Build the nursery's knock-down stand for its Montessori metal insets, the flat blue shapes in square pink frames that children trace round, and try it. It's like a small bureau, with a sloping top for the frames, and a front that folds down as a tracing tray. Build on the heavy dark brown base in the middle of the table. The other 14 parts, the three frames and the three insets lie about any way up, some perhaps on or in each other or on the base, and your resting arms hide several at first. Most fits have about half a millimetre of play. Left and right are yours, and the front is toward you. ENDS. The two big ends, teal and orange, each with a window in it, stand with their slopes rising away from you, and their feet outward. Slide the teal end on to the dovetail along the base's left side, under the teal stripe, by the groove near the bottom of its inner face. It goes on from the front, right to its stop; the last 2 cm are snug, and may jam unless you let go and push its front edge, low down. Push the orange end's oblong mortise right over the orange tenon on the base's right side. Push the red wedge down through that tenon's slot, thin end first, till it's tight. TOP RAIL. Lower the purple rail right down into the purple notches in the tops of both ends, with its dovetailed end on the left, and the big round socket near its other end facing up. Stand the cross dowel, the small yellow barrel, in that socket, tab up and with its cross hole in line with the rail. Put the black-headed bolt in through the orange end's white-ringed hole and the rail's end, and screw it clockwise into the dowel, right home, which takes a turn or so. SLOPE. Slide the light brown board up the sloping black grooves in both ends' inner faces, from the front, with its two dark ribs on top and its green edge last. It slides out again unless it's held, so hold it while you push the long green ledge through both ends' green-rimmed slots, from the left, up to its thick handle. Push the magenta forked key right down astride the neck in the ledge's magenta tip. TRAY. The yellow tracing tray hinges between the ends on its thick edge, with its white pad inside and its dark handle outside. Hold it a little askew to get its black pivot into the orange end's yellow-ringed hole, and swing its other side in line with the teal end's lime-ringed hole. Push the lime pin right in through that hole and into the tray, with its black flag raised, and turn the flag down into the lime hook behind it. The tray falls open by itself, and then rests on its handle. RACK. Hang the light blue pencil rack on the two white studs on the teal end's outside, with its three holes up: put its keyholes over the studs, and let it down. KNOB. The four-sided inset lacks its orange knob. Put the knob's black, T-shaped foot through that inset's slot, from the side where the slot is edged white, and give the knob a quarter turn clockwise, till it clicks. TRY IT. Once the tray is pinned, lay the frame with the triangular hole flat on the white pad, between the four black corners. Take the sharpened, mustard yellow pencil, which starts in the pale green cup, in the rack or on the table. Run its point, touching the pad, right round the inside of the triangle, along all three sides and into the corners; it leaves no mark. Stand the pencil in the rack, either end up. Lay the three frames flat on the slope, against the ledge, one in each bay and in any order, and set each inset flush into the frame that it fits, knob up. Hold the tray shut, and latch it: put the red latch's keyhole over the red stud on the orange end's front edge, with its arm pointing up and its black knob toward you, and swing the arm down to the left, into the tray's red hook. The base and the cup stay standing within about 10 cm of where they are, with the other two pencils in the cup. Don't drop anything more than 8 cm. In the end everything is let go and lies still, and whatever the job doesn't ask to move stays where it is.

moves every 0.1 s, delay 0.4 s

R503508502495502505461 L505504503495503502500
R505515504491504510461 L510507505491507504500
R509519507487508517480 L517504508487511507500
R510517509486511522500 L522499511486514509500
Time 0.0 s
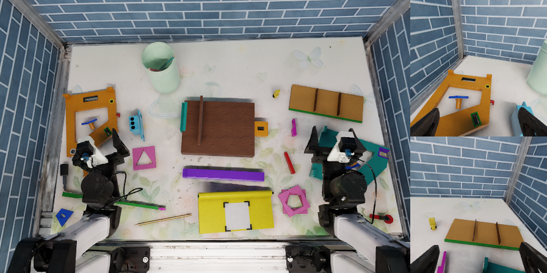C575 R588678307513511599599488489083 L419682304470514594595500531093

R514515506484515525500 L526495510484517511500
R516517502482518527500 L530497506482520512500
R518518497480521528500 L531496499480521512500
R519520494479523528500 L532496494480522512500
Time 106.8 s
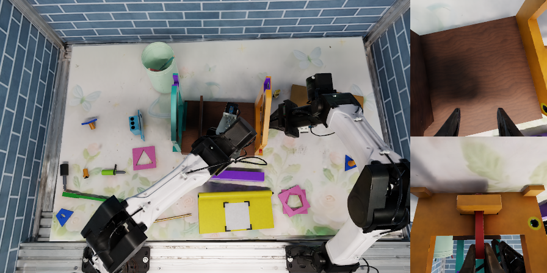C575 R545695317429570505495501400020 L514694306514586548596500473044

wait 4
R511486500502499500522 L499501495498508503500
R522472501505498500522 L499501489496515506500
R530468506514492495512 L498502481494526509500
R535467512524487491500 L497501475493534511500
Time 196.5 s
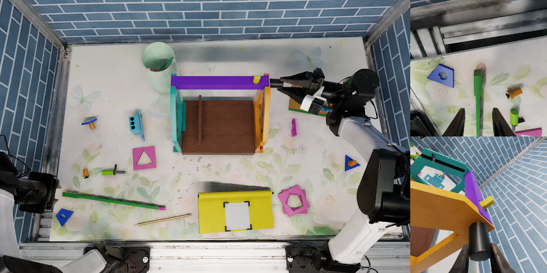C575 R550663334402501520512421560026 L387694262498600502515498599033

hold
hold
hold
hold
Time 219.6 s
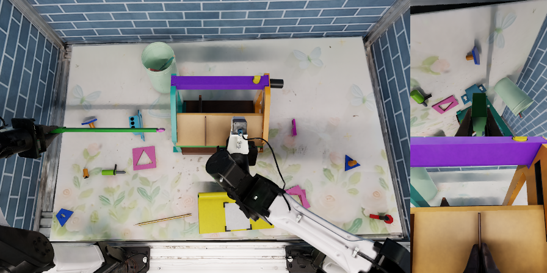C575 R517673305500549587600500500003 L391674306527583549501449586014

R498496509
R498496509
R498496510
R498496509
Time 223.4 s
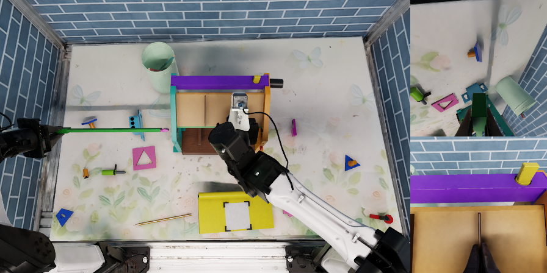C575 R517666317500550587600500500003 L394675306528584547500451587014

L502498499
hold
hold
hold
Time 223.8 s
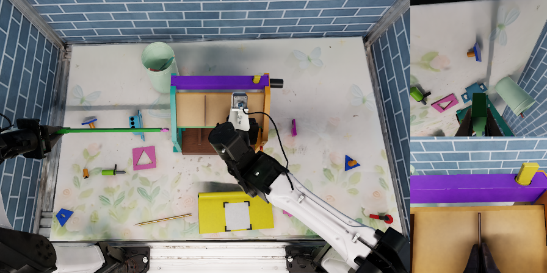C575 R517666317500550587600500500003 L394674305527583548501450586014

hold
hold
L503501500
L505502501
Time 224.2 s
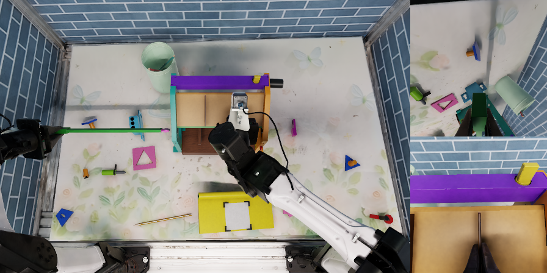C575 R517666317500550587600500500003 L395674305526583549501449586014

L507501500
L506499500
L506497500
L505497501
L506498501
L507499500
L507499500
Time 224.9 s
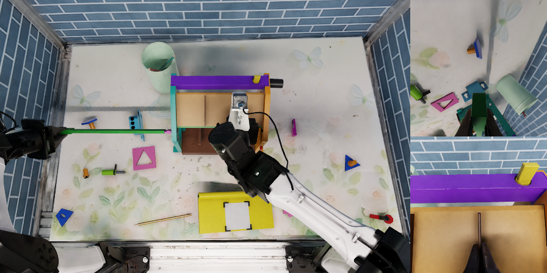C575 R517666317500550587600500500003 L397675305527584548501450586014

L507498499
L507498500
L507498500
L507498500
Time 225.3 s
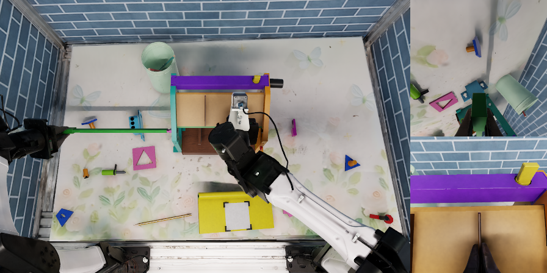C575 R517666317500550587600500500003 L399675305526584548501450586014

L507498500
L505499499
L502499499
L501499500
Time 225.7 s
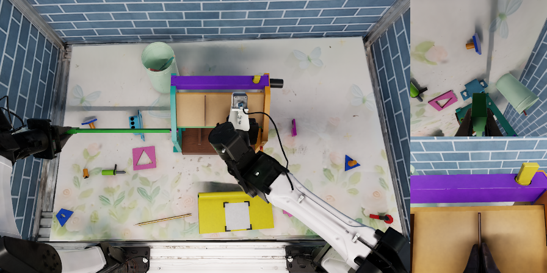C575 R517666317500550587600500500003 L401675305526584548501450586014

hold
hold
hold
hold
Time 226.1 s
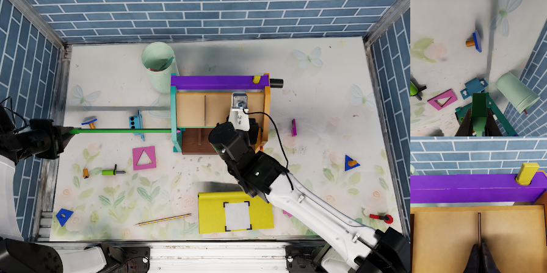C575 R517666317500550587600500500003 L402675305526584548501450586014

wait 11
L502497499501500501508
L505496498
L506496497
L508499497
L509502497
L511504498
L513504499
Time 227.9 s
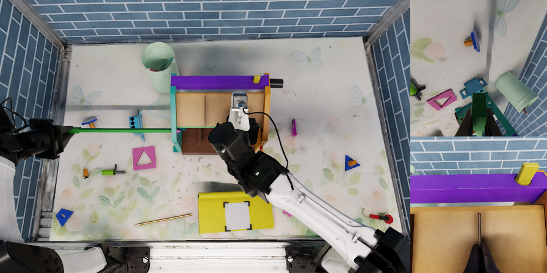C575 R517666317500550587600500500003 L403673305525583550502448585014

L511504499
L509504498
L509504499
L507504499
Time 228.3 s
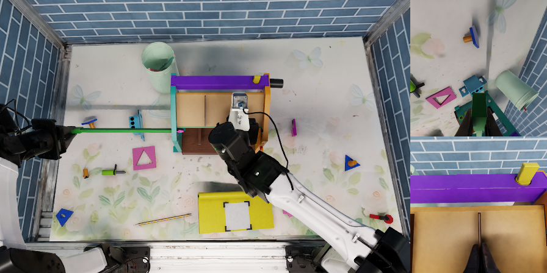C575 R517666317500550587600500500003 L406672305525583550502448586014

L507503499
L507504499
L508504499
L508504499
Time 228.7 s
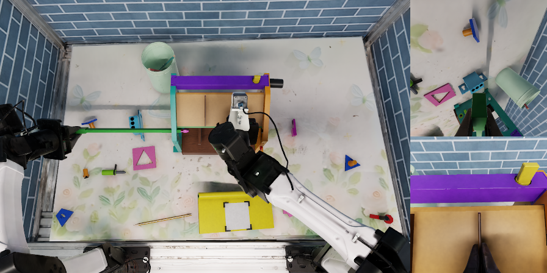C575 R517666317500550587600500500003 L409672305526583549502448586014

L508504500
L507504500
L507504500
L506504499
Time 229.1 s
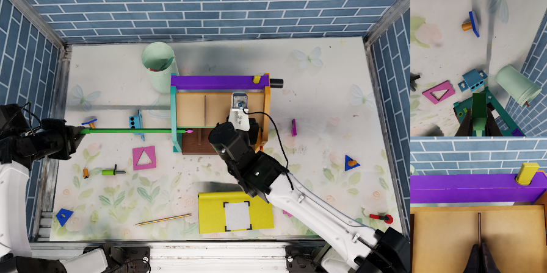C575 R517666317500550587600500500003 L412672305526583549502448586014

L506504499
L506504500
L506504500
L506504500
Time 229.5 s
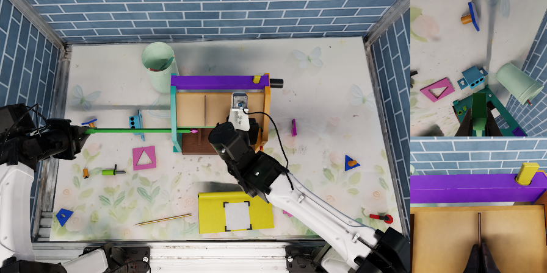C575 R517666317500550587600500500003 L415672305526583549502448586014

L506504500
L506504500
L507504500
L506504500
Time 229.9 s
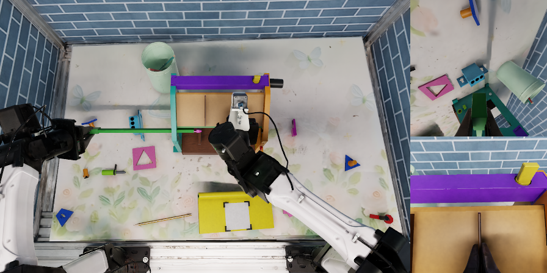C575 R517666317500550587600500500003 L418672305526583549502449586014

L505504500
L505504500
L506504501
L506504501
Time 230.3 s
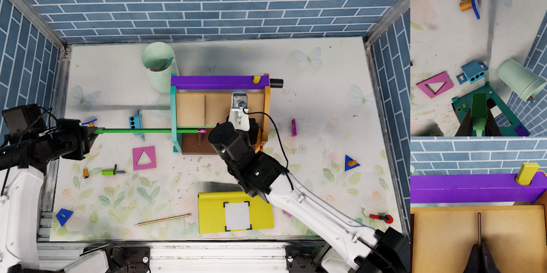C575 R517666317500550587600500500003 L422672304526583549502449586014

L506504501
L505504500
L506504500
L505504501
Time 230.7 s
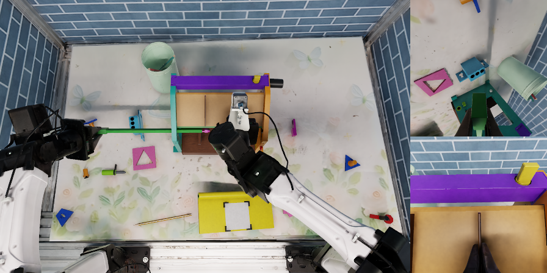C575 R517666317500550587600500500003 L424672304527583549502449586014

L505504501
L507505501
L509505502
L512505502
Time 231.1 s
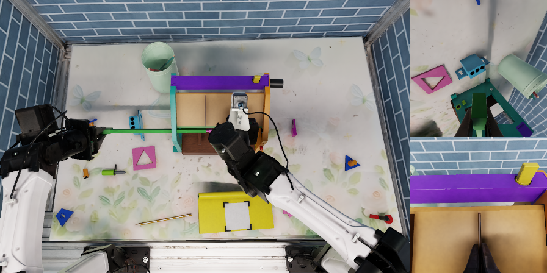C575 R517666317500550587600500500003 L427672304526583549502449586014

L514505502
L517505502
L519505502500502497500
L520505502500503496500
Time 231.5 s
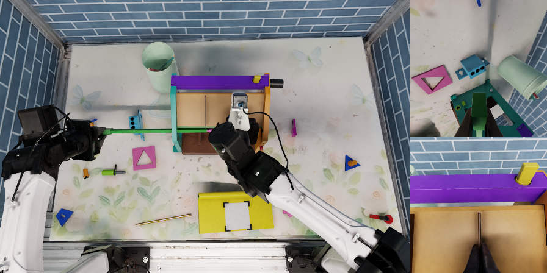C575 R517666317500550587600500500003 L427672304523584550501449586014

L517504502500502497500
L512503501
L512503501
L511502501
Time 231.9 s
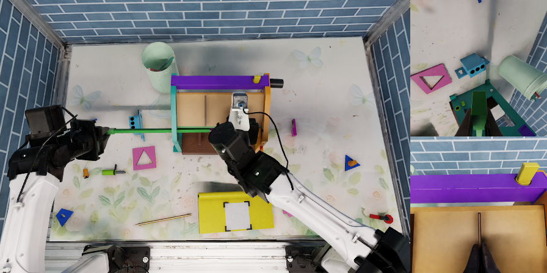C575 R517666317500550587600500500003 L431673304523584549501449586014

L510502501
L509502501
L509502501
L507502501
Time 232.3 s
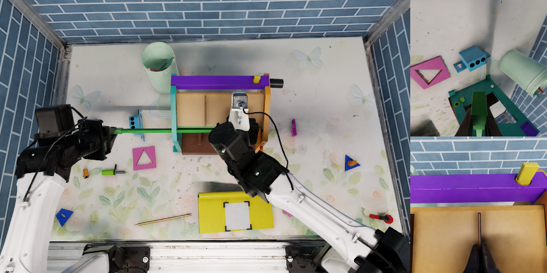C575 R517666317500550587600500500003 L435673304525584549501449586014

L507503501
L507503501
L508503501
L508503501
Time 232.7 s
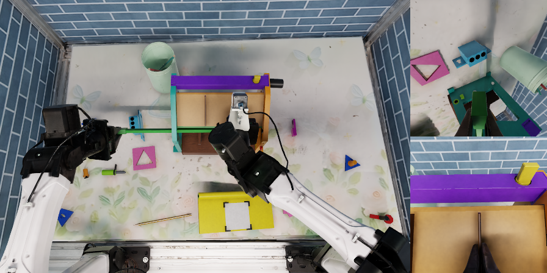C575 R517666317500550587600500500003 L438673304526583549501449586014

L508503501
L508503501
L508503501
L506503501
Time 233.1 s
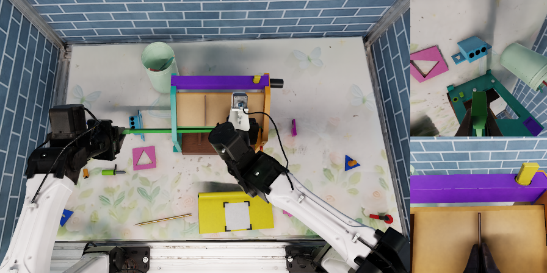C575 R517666317500550587600500500003 L441673304526583549501449586014

L506503501
L506503502
L507503502
L508504502
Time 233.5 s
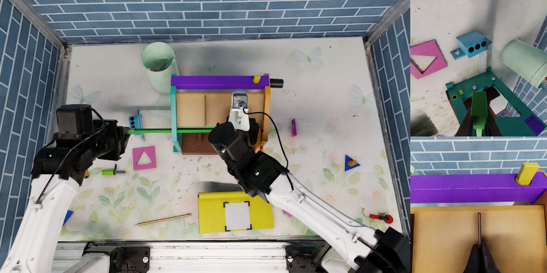C575 R517666317500550587600500500003 L444673304526583549501449586014

L508504502
L510505502
L512505502
L515505502499501499500
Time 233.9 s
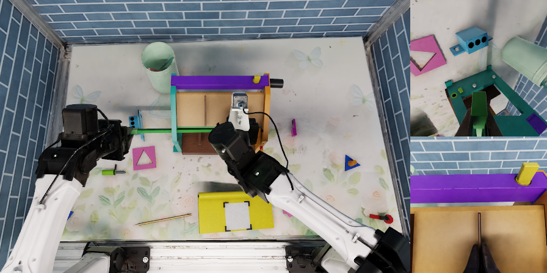C575 R517666317500550587600500500003 L446673304525583549501449586014

L517505503
L520505503499503498500
L521505504500503497500
L521505504500503497500
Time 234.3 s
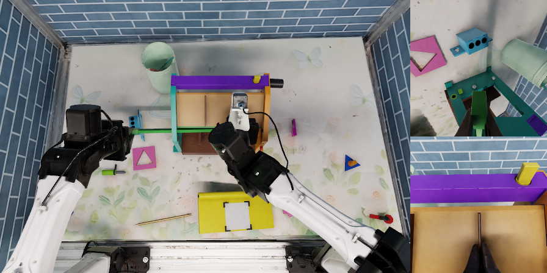C575 R517666317500550587600500500003 L446673304522584550500449586014

L520505505499503497500
L521505505499504497500
L524505506499504497500
L500500500500500500500
